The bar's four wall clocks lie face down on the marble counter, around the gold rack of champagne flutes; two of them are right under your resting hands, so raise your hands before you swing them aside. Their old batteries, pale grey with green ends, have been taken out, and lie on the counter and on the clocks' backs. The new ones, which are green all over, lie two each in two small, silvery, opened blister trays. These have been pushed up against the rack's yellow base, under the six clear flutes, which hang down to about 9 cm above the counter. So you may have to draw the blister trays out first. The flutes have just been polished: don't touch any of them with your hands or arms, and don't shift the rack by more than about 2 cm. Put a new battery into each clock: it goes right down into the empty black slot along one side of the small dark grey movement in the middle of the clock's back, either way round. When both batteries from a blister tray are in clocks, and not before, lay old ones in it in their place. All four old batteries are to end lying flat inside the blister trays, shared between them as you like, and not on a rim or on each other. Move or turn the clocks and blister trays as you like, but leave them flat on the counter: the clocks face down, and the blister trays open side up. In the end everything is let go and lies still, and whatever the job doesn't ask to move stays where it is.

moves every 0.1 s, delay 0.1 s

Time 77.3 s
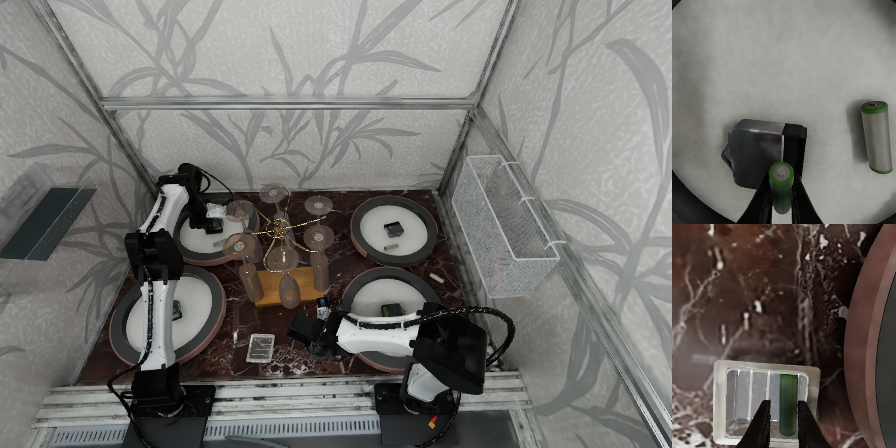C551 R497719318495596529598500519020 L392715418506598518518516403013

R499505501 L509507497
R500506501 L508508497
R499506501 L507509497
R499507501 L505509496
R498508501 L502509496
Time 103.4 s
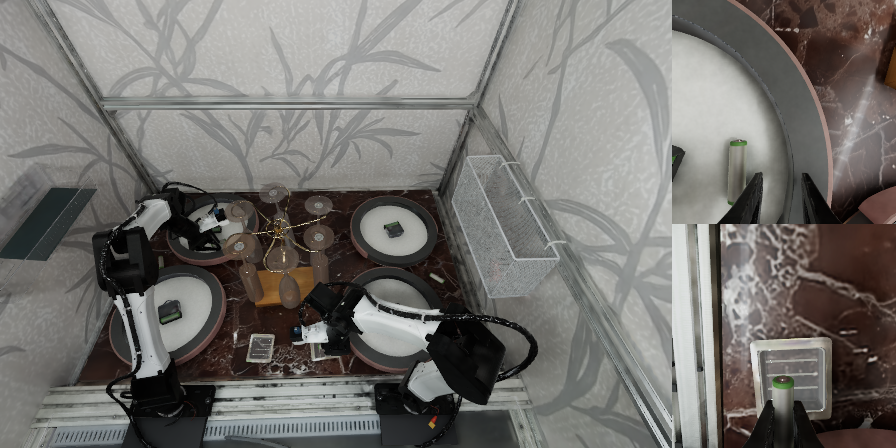C551 R495714314475597494491504600013 L405713396551585511543486411029

R492498498501497506490 L491488527514497502500
R492497498501498505490 L491489523512498503500
R494497497500498505490 L492489519510498502500
R494497496500498504490 L492489517509498502500
R495497497500498504490 L492490515508498502500
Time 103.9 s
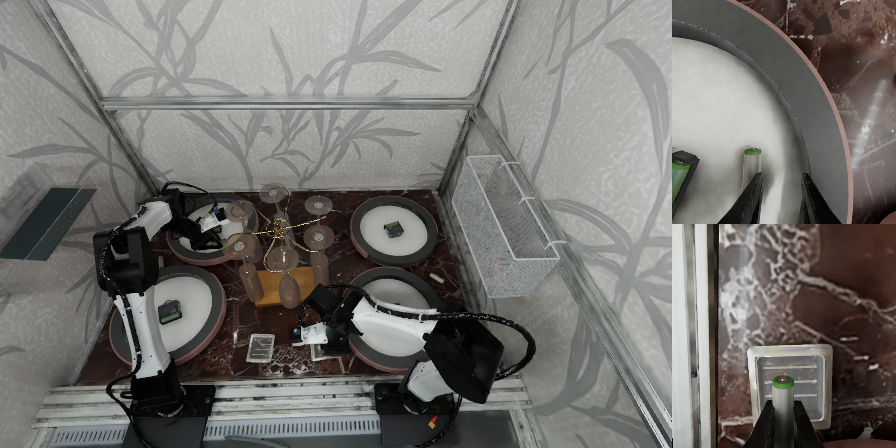C551 R494715315473596495489503599013 L405714400551584517545491411029

R496496498500499503490 L493490512507499502500
R498496499 L496491509505499502500
R499497500 L498492506504500501500
R499498500 L499495503
L500498502
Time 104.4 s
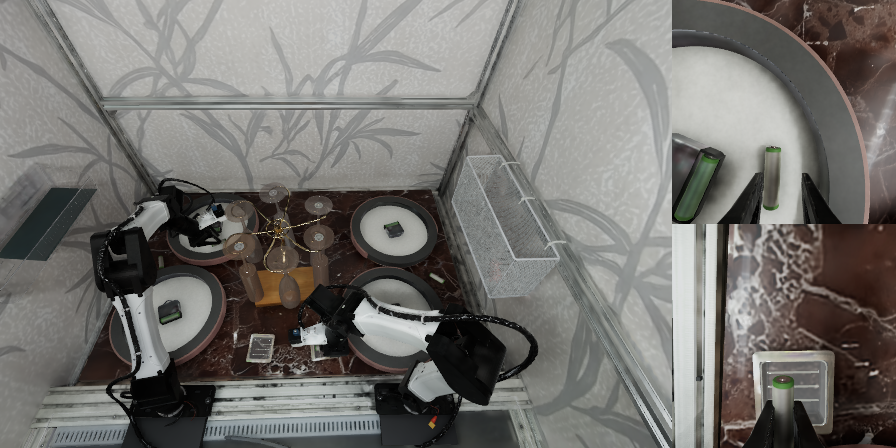C551 R493715314470595494488502599013 L403712403550583523546497411029

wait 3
R502504499500498500490 L497505501500502501500
R504508498500497500490 L495510501500503501500
R504509498500497500490 L494515502499504501500
R502508500 L494522500498504500500
R500505502 L496527498497503500500
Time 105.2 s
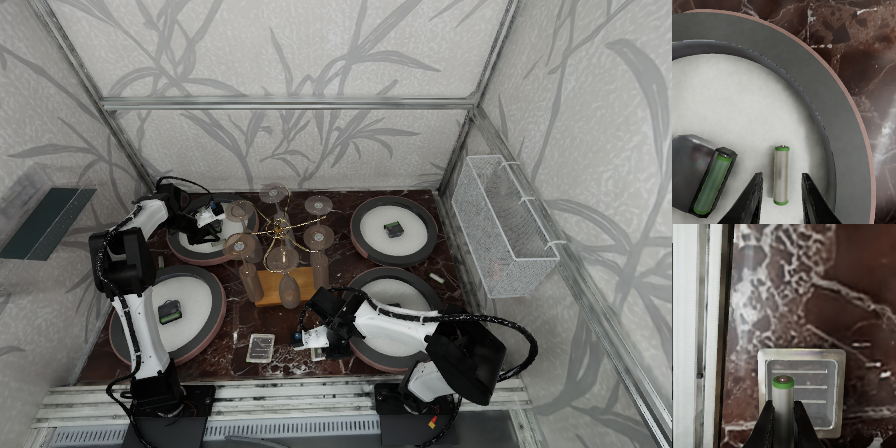C551 R494717313471595493486503599013 L402710405549583526544501410029

R499505502 L498533495495502499500
R500506502 L500534495495502499500
R500507502 L500535495495501499500
R501509502 L501533494494501499500
R501511501 L501530493494501499500
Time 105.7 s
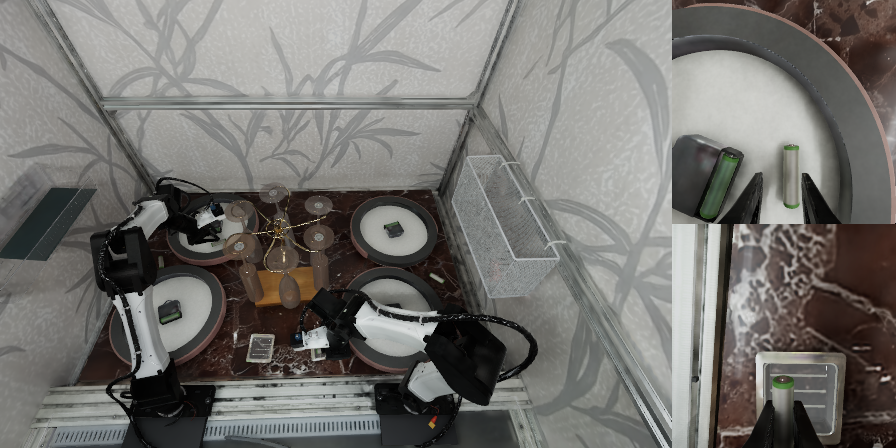C551 R494717313470595494485501599013 L401713406549583526543503410029

R501513501 L501528492494501499500
R499513502 L501526492494501499500
R499510502 L501525492494501499500
R499507502 L501525492494501499500
R500505501 L501523492495501499500
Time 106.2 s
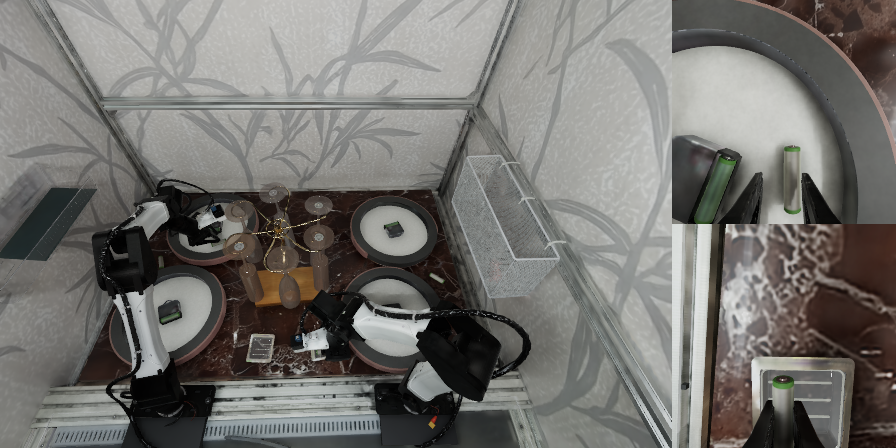C551 R494720313470595494485502599013 L401715406550583525543502410029

R501505501 L501515494496500499500
R502505500 L500505497
R502505500
R502504500
R501502500
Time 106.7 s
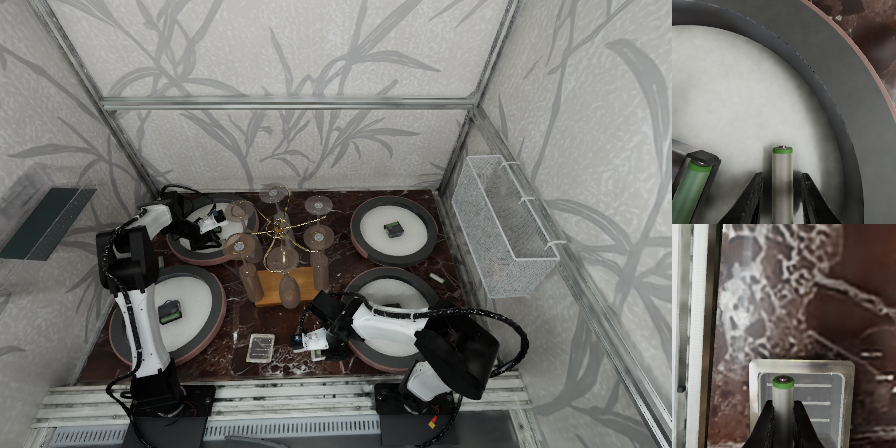C551 R494721313470595494485502599013 L401719404550584522542498409029

hold
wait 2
R500500500500500500514 L500502499500500500493
R500500500500500500506 L500503499500500500493
L500503499499500500474
L501502497498500500477
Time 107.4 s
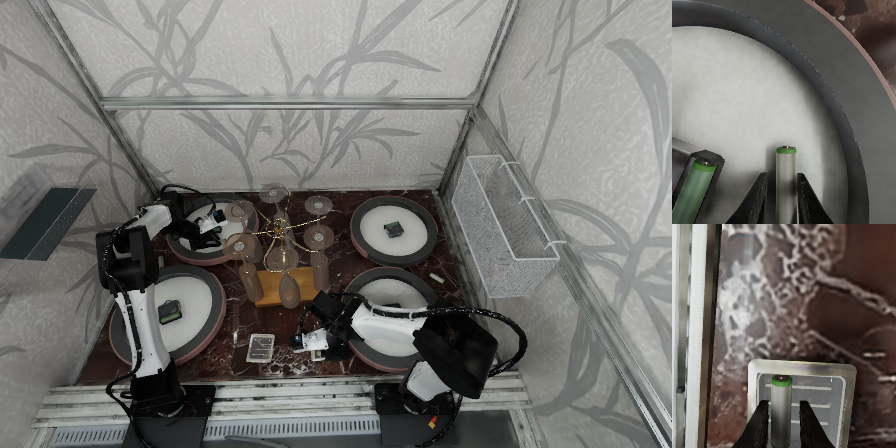C551 R494722313470595493485502599021 L401720405550583523543499409018

L501502497498500500487
L501502497498500500487
L501502497498500500487
L501502497
L501502498
L501502498
L501502498
L501502498
L501502498
L501502498
L501502498
L501502498
L501502498
L500502499
L500502499
R500493500 L500496498
R500486500 L500490499
R500474501 L500479498
R497462502 L500467498
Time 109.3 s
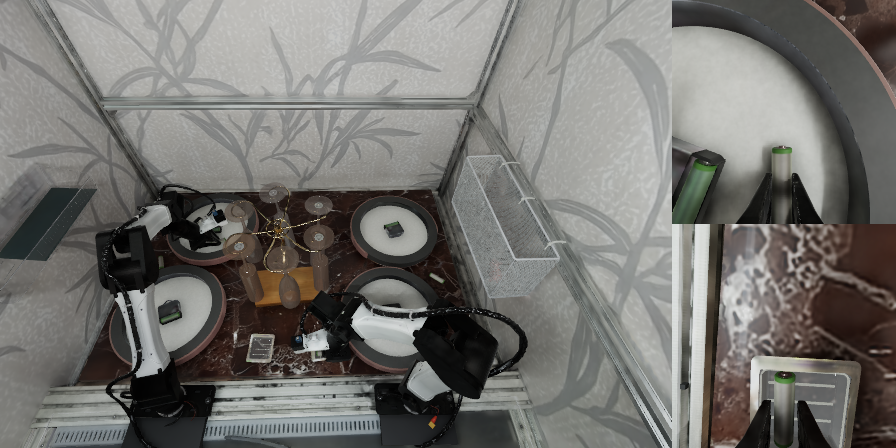C551 R494721312472596492485504599019 L401720404550583522543498410014

R506454507501508501509 L501443491501496501490
R519455510499516499509 L503420488505493501490
R541468515495534496506 L507412471508485501490
R554480520492549494500 L511412456510478501490
R564490522491558493500 L516435445510474500490
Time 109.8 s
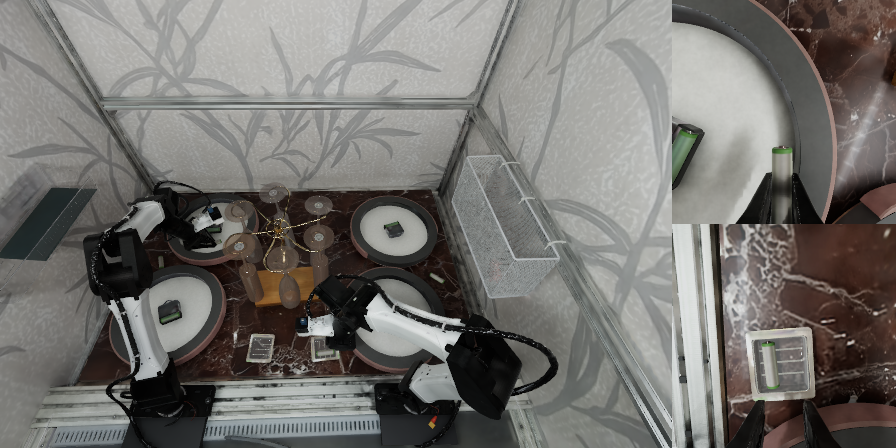C551 R500707318469595498504504600028 L402707392548586518551489415014

R568497522490562492500 L517458449512472500490
R570501521489563491500 L517476455512472499490
R568501522490564492500 L516483460512472498490
R566500523490563492500 L516479466514473497490
R564497524491563492500 L517477468515474495490
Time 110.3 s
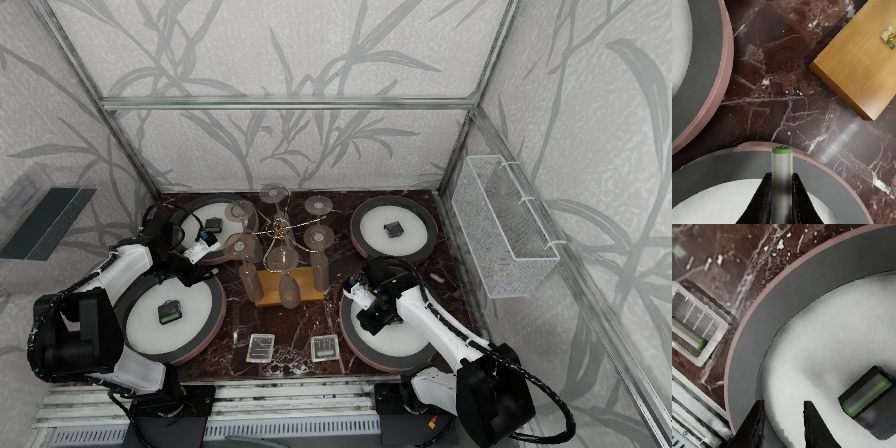C551 R526706328478597507576512564028 L410702360540587528575486436014

R561496527491563492500 L517476471515476495490
R558493531493563492500 L516477473514478495490
R554493533495563492500 L515480476514480496490
R552494533497564492500 L515483478513481496490
R549495533498565491500 L515487478512481497490
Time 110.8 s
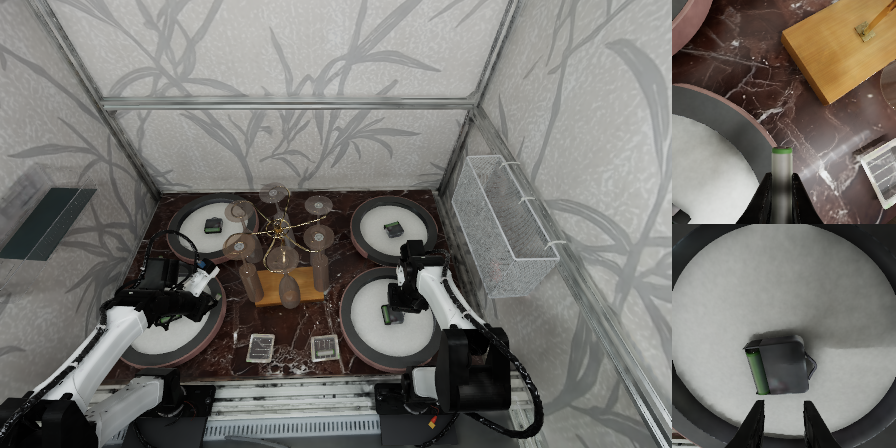C551 R549706339492599507599509487028 L418701339534584542588488455014

R548496534500566490500 L516489477512481497490
R546496536501567489500 L515496479511479497490
R545496537503568489500 L513501482512477496490
R544496538503569488500 L512503489511475496490
R543497538503570488500 L511503494512474496490
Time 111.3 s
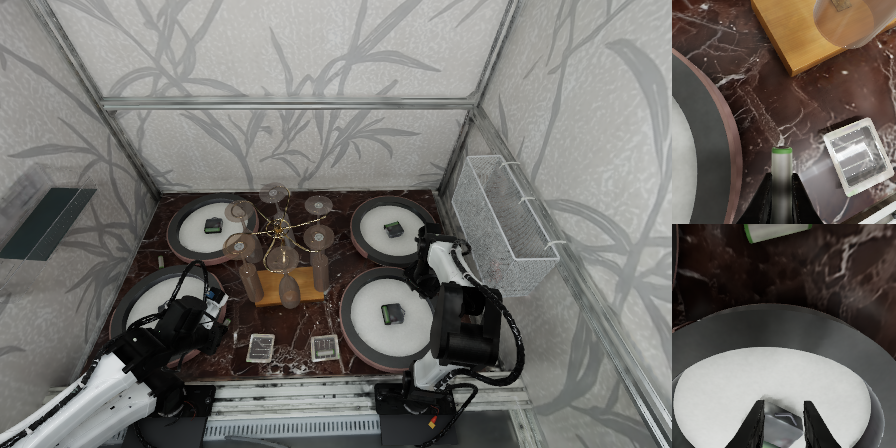C551 R565707351505600503559500419028 L427707322527583548592492462014

R542498536502570488500 L515496500513473495490
R542498532501571488500 L519492502513473493490
R537499524499569488500 L525490504512474492490
R533499518498566489500 L533486506511476490490
R527503511497551490500 L543484509507480489490
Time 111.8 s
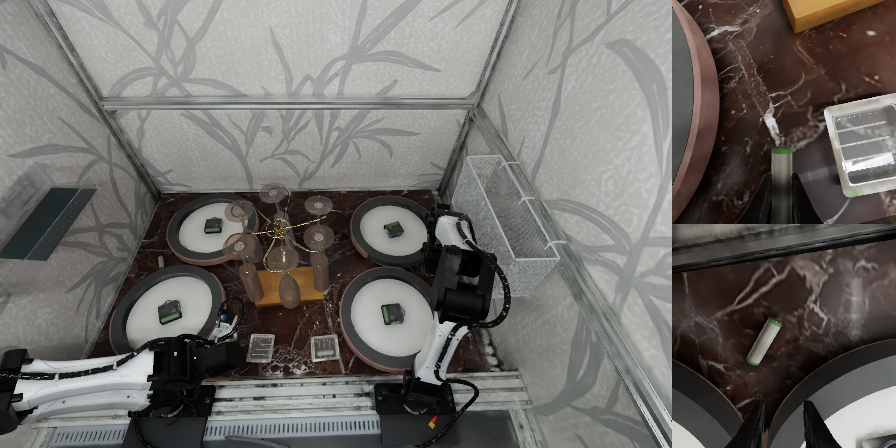C551 R579709369514599495473499404028 L431716314504584555598508480014

R524506506497537492500 L550486509503484488490
R518511499496522493500 L548489509500489489490
R513514495497512494500 L545489507499493489490
R509509494497506494500 L536488505500496489490
R508504495498504494500 L527487504501498489490
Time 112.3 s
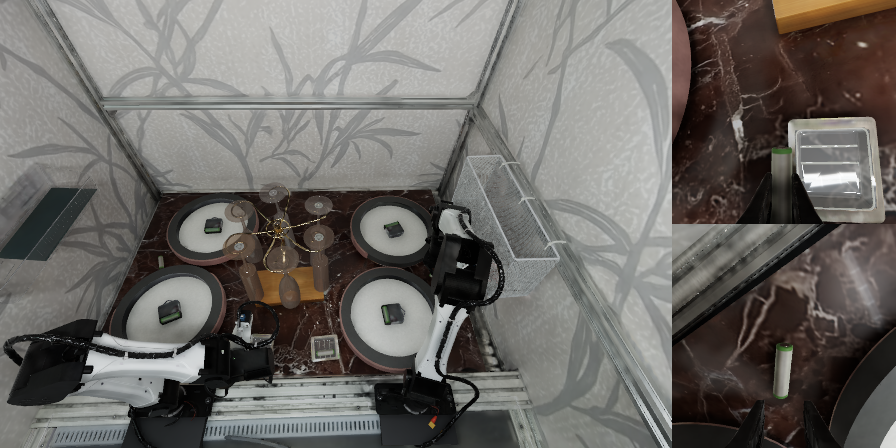C551 R583714372514598489446499416028 L441718315495585553599510493014

R508501496497503495500 L521486504502499490490
R508501495497502495500 L519486505502500490490
R508500495497501495500 L519486505503500490490
R508499495497501495500 L519486505503500491490
R507499495497501496500 L517486504503500492490
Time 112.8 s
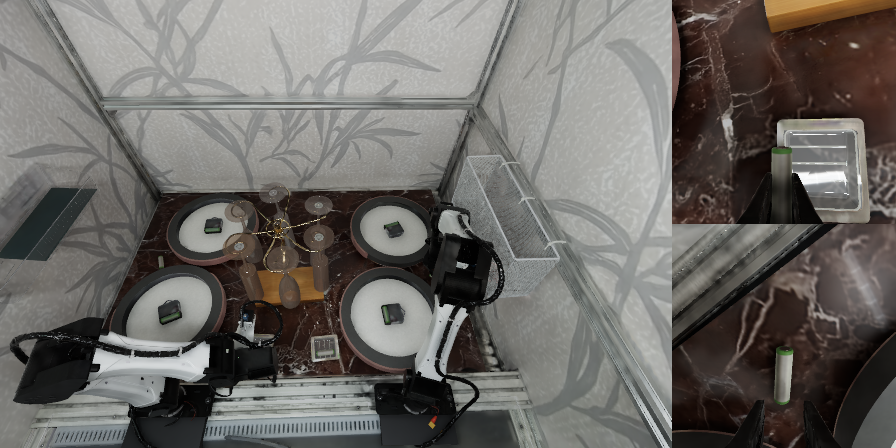C551 R583715372516598489444500417028 L443717315496585552600508494014

R505500496498501497500 L512489504502500494490
R502499497 L505494503502500496490
R501499498 L501498502
R500499498
L498501501
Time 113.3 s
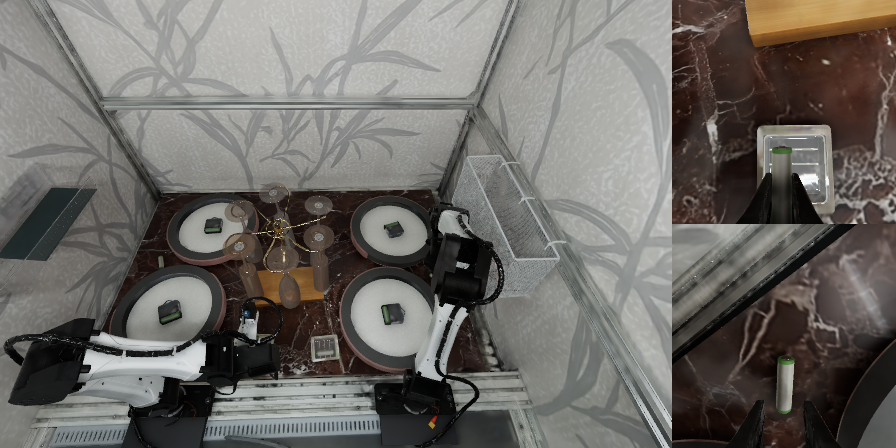C551 R585715371519597487443500417028 L447714316503584554600500495014

L498501501
L497501501
L497501501
L498501500
L498502500
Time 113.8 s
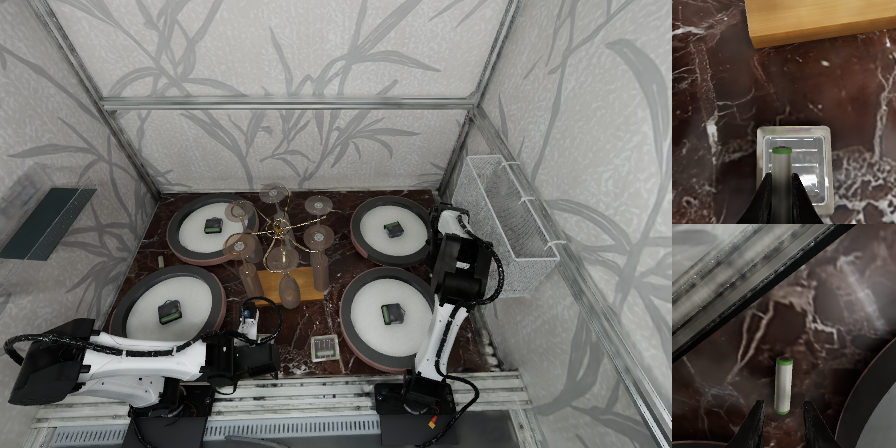C551 R585715371519597487443500418028 L447714316503584554600500495014

L498502500
L498502500
R501506499500501501500 L498506500
R503512497500503501500 L499510501
R502516498500503501500 L499511501
R501519499 L501509500
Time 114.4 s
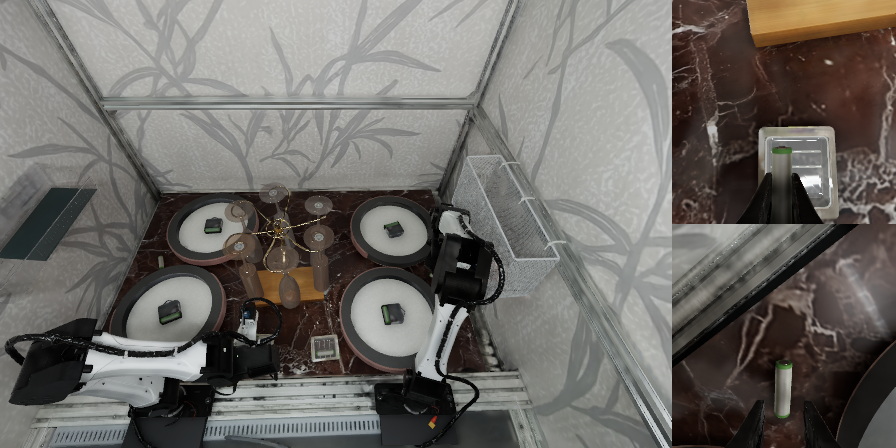C551 R586716370519597486442500418028 L446716316502584554600501494014

R499520503 L502506500
R499519505 L502505501
R499515505 L501506500
R499510504 L500507500
R499507503 L500508500
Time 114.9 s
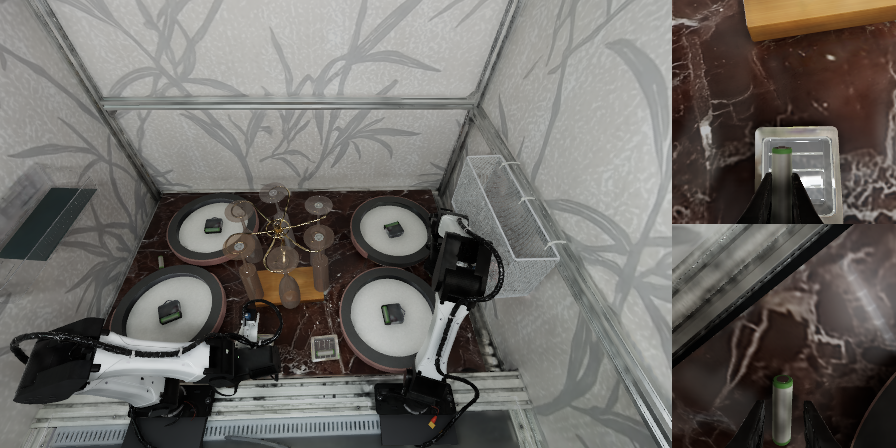C551 R586721370519597485441499419028 L447718316502584554600501494014

R498506502 L500508500
R498505501 L501509500
R498505501 L502510500
R498505501 L502508500
R498503501 L502505500
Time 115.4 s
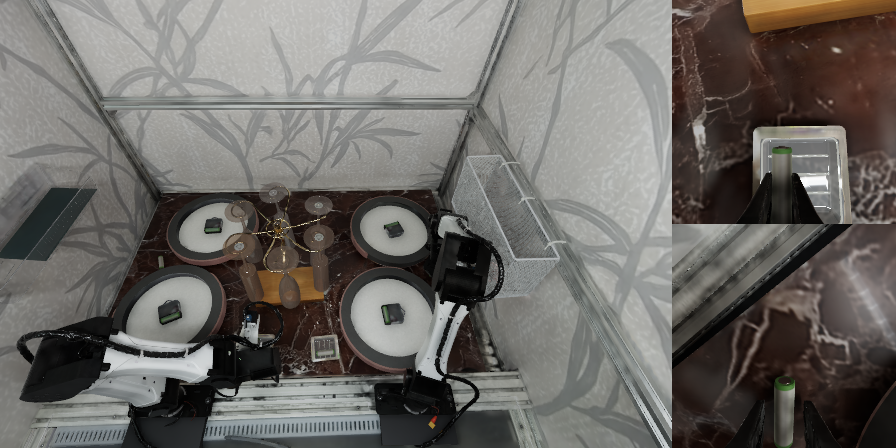C551 R586722370519597486441500419028 L446721316502584554600502494014

R498502501 L501502501
hold
hold
hold
hold
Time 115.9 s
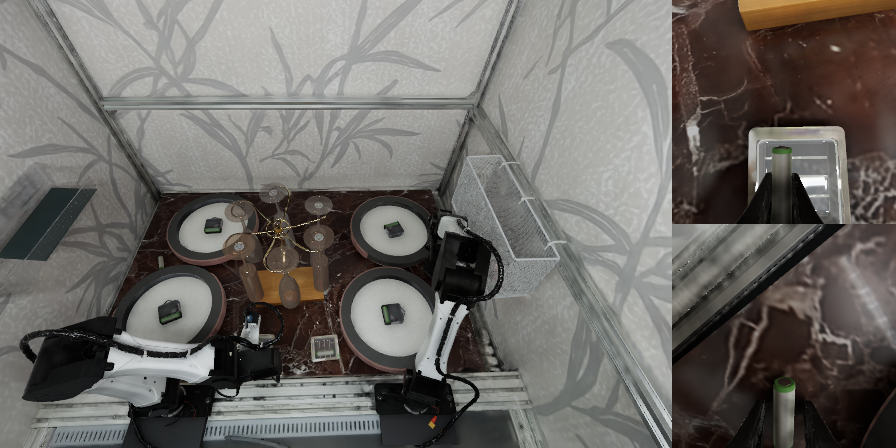C551 R586722370518597486441499419028 L447721316503584554600501494014

hold
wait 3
R500500500500500499471 L500500500499500501514
R500500500500500499471 L500500500499500501506
R501500500500500500487
R501500500500500500487
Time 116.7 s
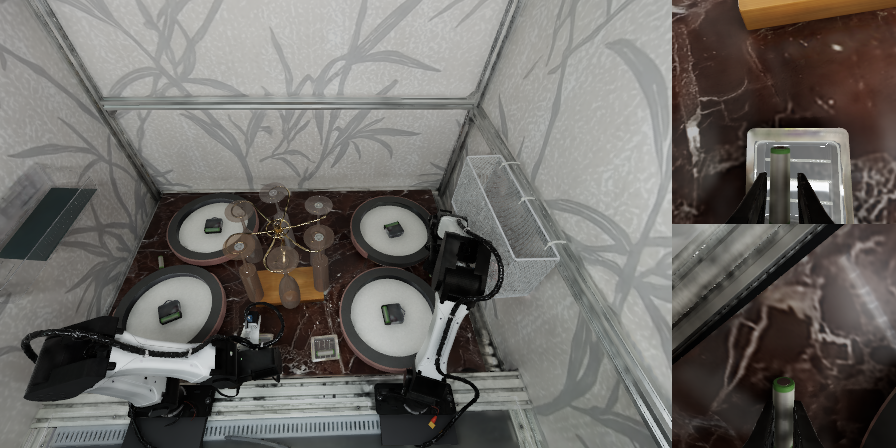C551 R586722370518597486441499419013 L447722316502584554600501494021

R501500500500500500487
L501498499
L502498499
L502498499
L502499499
hold
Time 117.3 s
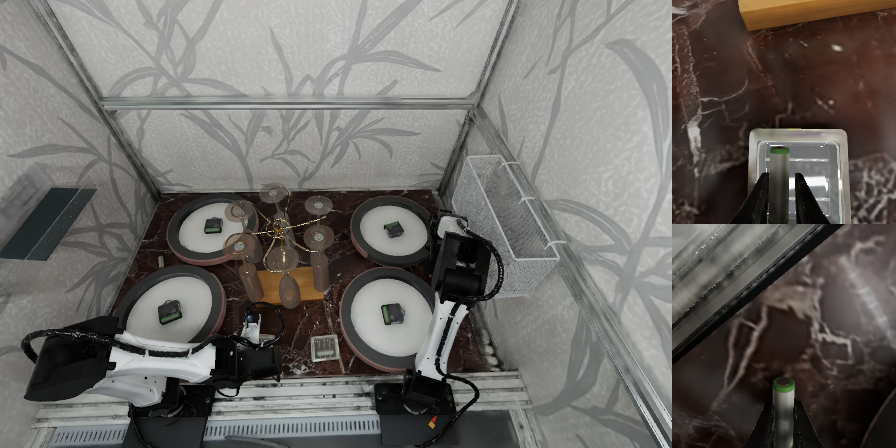C551 R586722370518597486441499419013 L447722316502584554600502494019

hold
L502500499
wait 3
R500495500 L501493500
R500490500 L501486500
R500484500 L497474500500500499510
R500479500 L492466500501499499510
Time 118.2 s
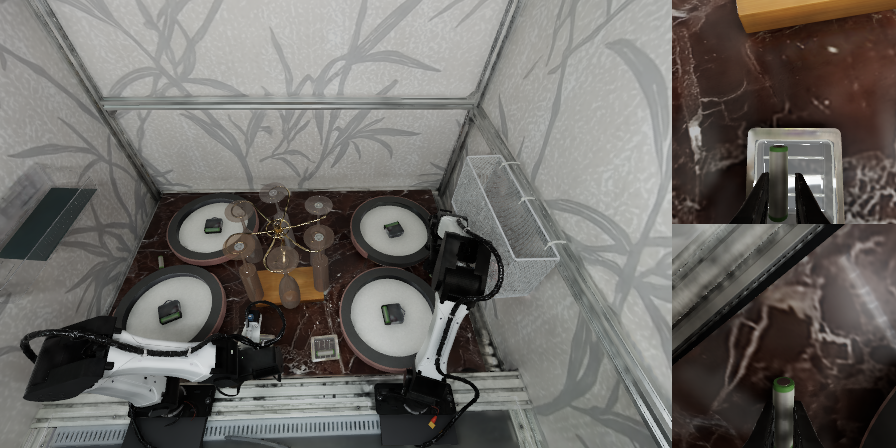C551 R586722370518597486441499419013 L448720316502584554600502494021

R498470498501498501490 L478467500501498500505
R496462497502496502490 L467473500501498503500
R489453493504492504490 L458481503501497504500
R482443491507489506490 L455486505502496504500
R470445485511479510490 L456494511502495503500
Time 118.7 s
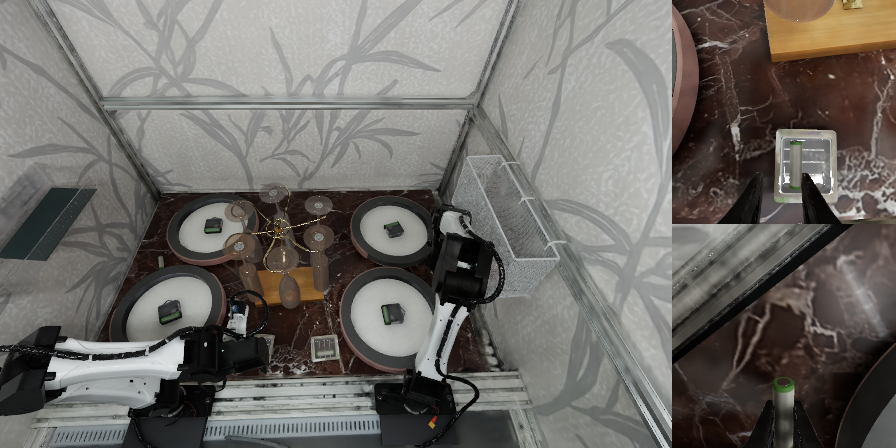C551 R585714370516598487444498417013 L442707317505583555600496497029

R459454479514471514490 L456502514501495503500
R452471472514463514490 L461504518501494502500
R455475475518460510490 L467504520500496500500
R461480480521457505490 L473503522500497498500
R466484484522456502490 L477502524500498496500
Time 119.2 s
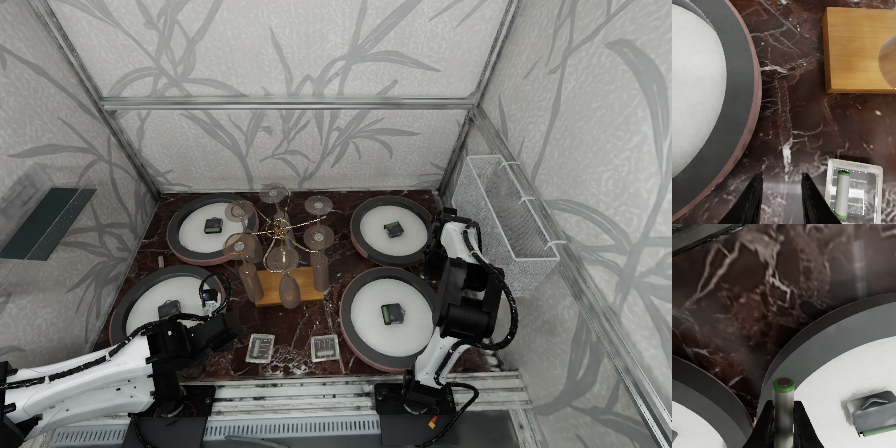C551 R571704359501600503476503403013 L425704325498582557599494511029

R469489489522454498490 L483501526500500496500
R470495491520453496490 L486501528501502495500
R471498493519452493490 L488502529501503495500
R472498494518452492490 L488502530502503495500
R472498496517452490490 L489502531502505496500
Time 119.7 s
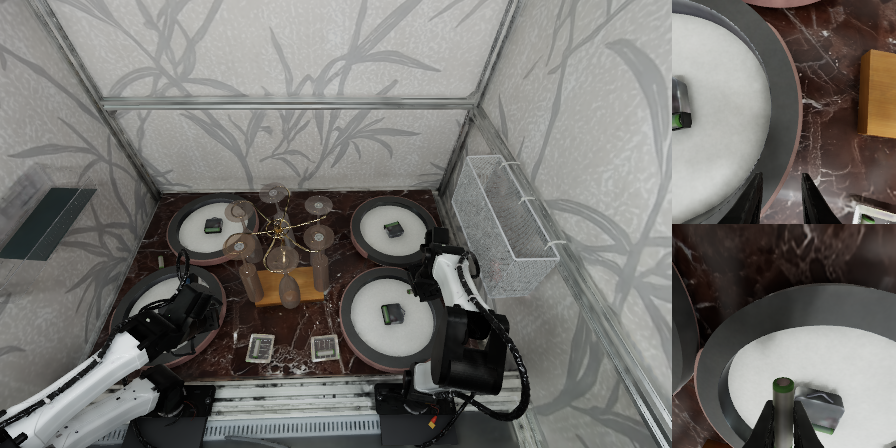C551 R558704348495598521535521409013 L413704336496584554597490523029

R472498497516452490490 L488500533503505496500
R471498497515452489490 L487498534504506497500
R472497497514452489490 L486494536505506498500
R471495496514452490490 L484489538507506499500
R471494496513453490490 L482486540508506500500
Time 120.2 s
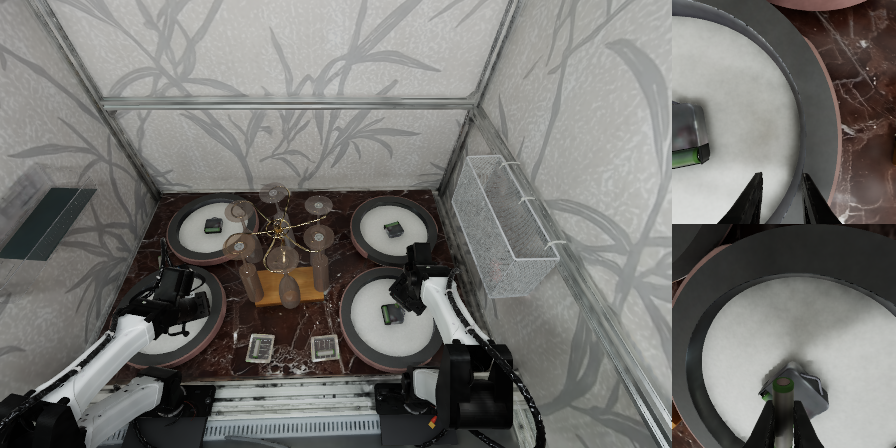C551 R548706343492596526578523442013 L404709343496588547596490526029

R469493495513453490490 L479488538507506502500
R468493494513453491490 L477489536506506504500
R468494492513453492490 L475489535505506505500
R468494491513453493490 L473489534504505506500
R466494490514453494490 L471489533504504507500
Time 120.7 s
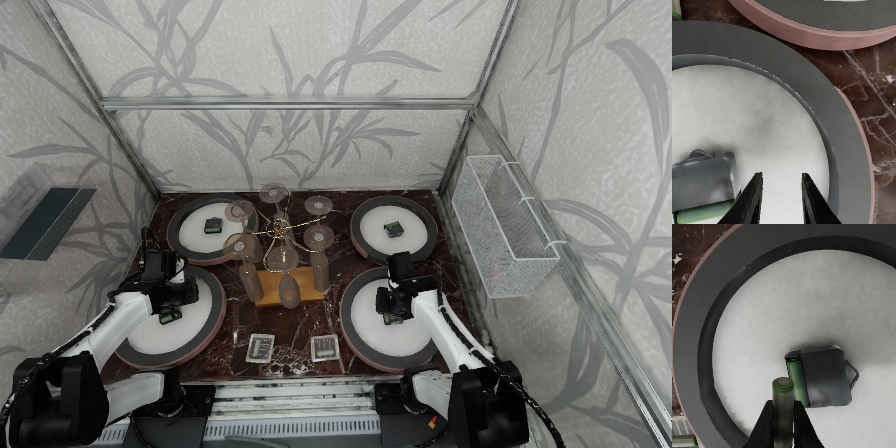C551 R537705338486595528599516497013 L394708353494589545597494525029

R465495489514453495490 L470490532503502508500
R464496487515454496490 L469490530502501508500
R462497486515454497490 L468490530502499508500
R461497485516454498490 L466491529501497508500
R460498485516454499490 L465492528500495508500
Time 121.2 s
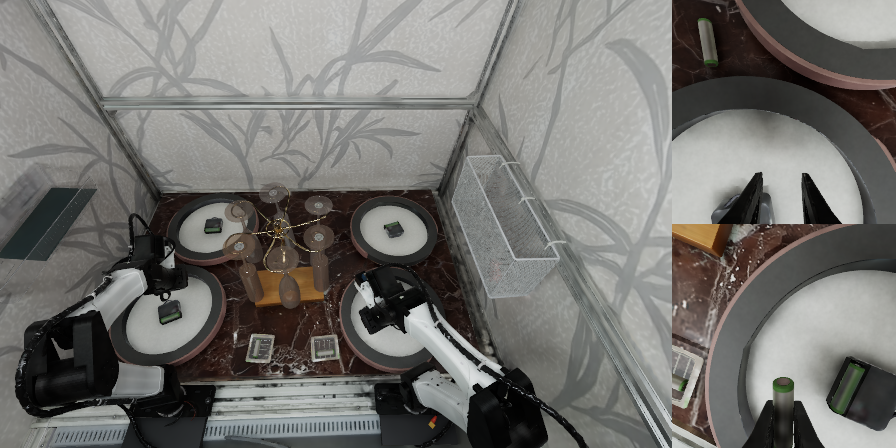C551 R524706330477594526584505554014 L383708362488590542597501525029

R459497484516455498490 L465494527499494507500
R457495484516455498490 L465495526498493507500
R455494487514456496490 L466497525498492505500
R455495489512457494490 L467499525498492504500
R454494494510459493490 L468503524498492503500
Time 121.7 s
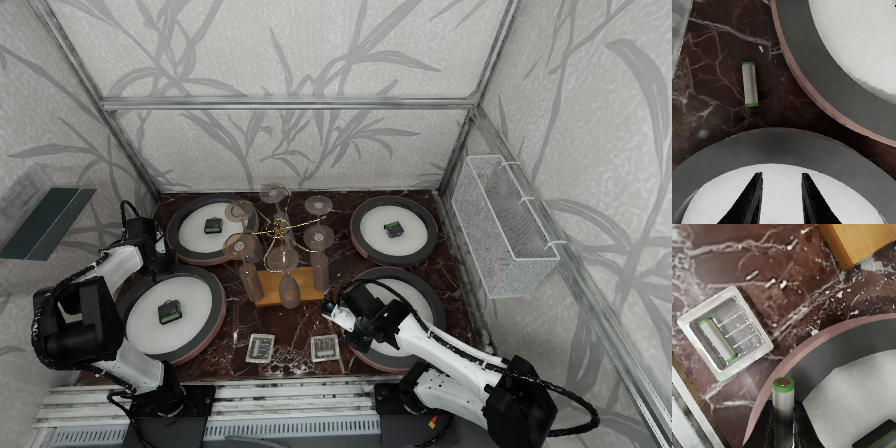C551 R510708321471593520539492592014 L370708373480591536594508533029

R452491499509460493490 L470506524498492502500
R456495502508465494490 L472511524499494499500
R461500502506469495490 L474514523500496497500
R474509501504479498490 L478515520501497496500
R483513502504488501490 L483513519502499496500
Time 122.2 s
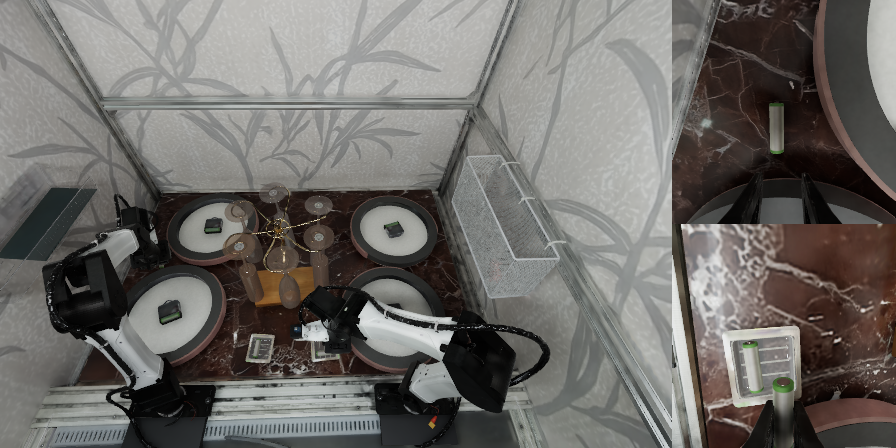C551 R496711318480597510493488599014 L359713381478593529591509540029

R487506503504494504490 L492506515503501497500
R490502502503496505490 L496500511503501499500
R491499501502497504490 L498497508503501500500
R492498500502497504490 L498496507503501500500
R494499500502498504490 L498497506503501500500
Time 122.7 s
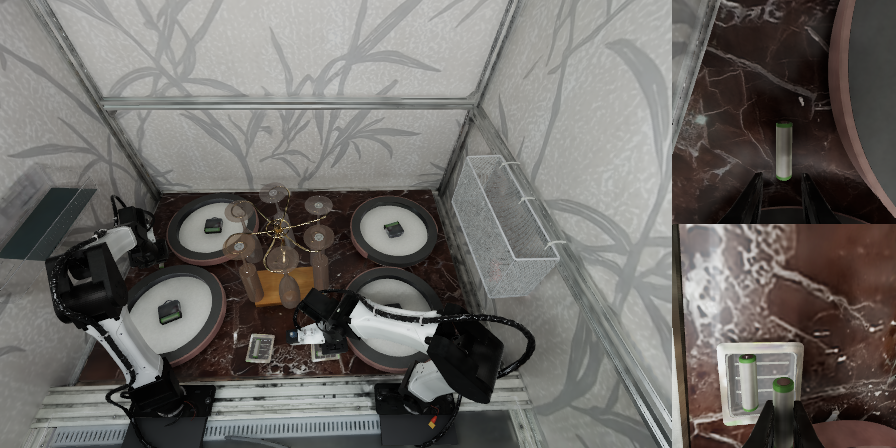C551 R494714319480597511486487598014 L356716384480594528591507540029

R494498500502498504490 L498498505
R495498500501499503490 L498498505
R495496500501499503490 L498498505
R496496500 L498498504
R497497499 L498498504
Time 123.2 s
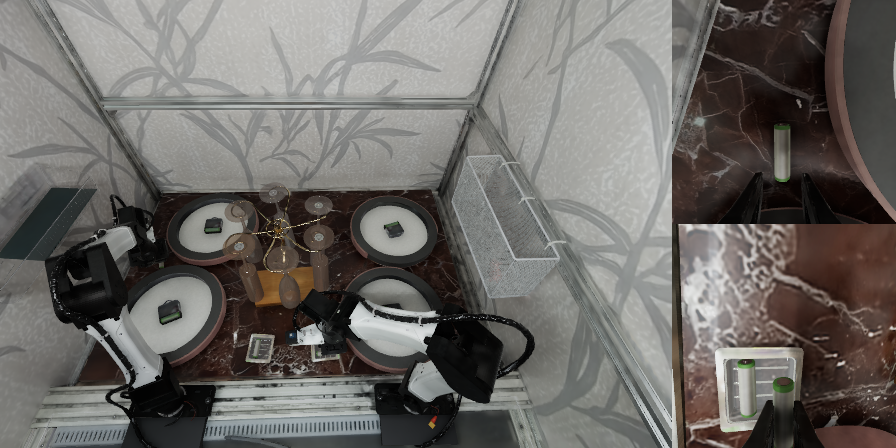C551 R493714319478597512485485598014 L357716385481594530592506540029

R499497499 L498499502
hold
hold
hold
hold
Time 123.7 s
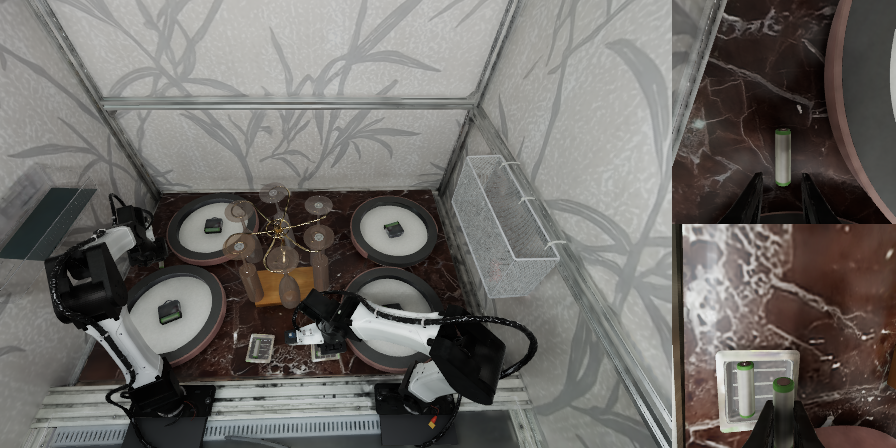C551 R492713319476596512485484598014 L356715386480593531591506540029

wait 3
R503505499500502499490 L499505501
R504510498500504499490 L498510503500501500500
R504510498500504500490 L497514504
R500508500500504501490 L497514504
R497505503501503501490 L498512502
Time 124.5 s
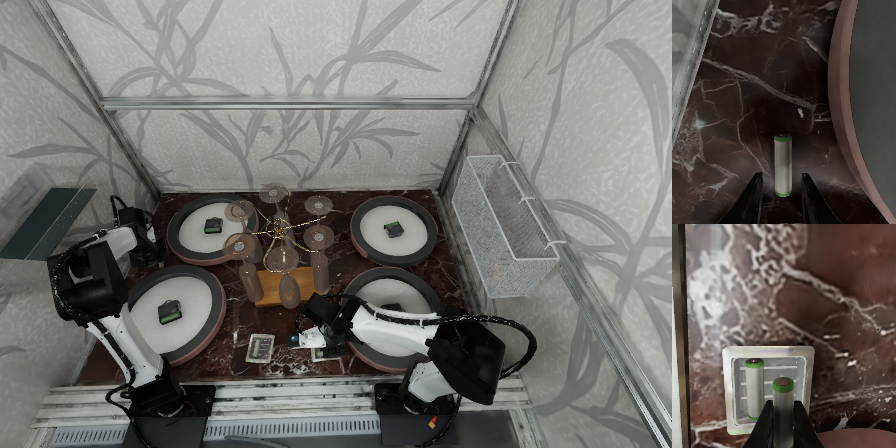C551 R495716317478597511486486598014 L355718386481593530592506539029

R496504504502503501490 L499511501
R497505503 L500511500
R499507503 L501514498
R499508503 L502513495
R499509504 L503512494
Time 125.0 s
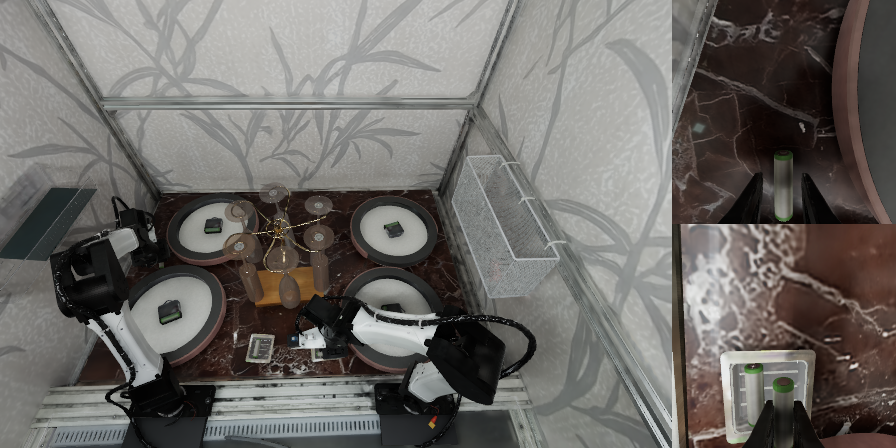C551 R494717318477597512487485598014 L354721389480592533592506539029

R498512504 L503509493
R498514504 L503508493
R498511504 L503508492
R498507504 L503508492
R498504504 L503507493
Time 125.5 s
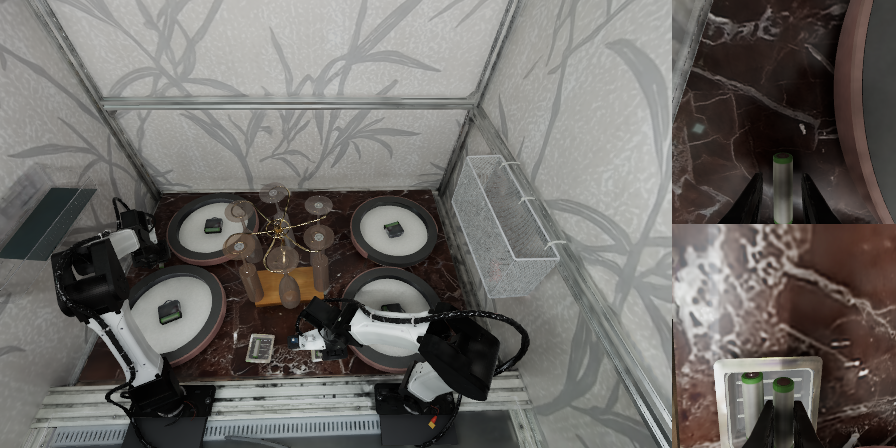C551 R494720318477597511488485598014 L355722388480593532592506539029

R499504504 L502504496
R500504503 L501502499
R500504503
R500503502
R500502502
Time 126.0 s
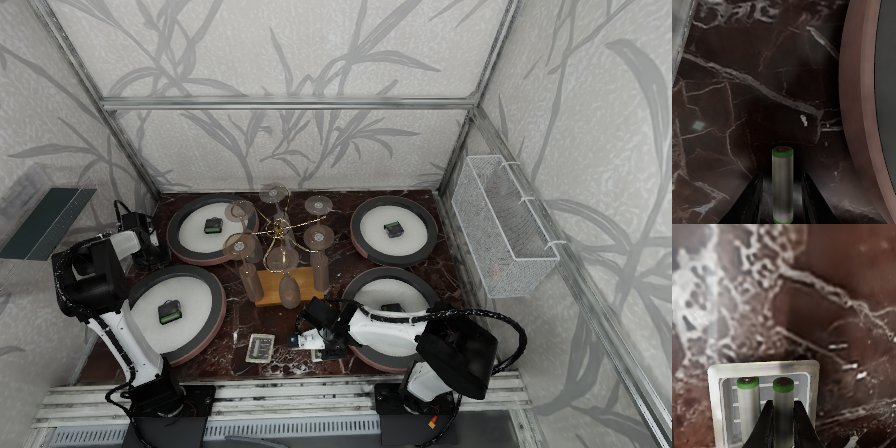C551 R493721318477597512488485598014 L355723387481593531592506539029

hold
hold
hold
hold
hold
R500499500499500501514 L500499500500501500471
